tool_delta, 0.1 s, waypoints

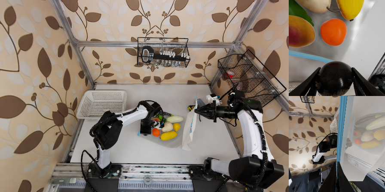R 277 565 358, -86 41 31, 38 91 -16, 3. L 7 809 364, -2 100 -3, -4 -3 -100, 70. Camera 889, 0 78 63, 100 0 0

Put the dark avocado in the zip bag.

R499500500499500500497 L506493531503502502496
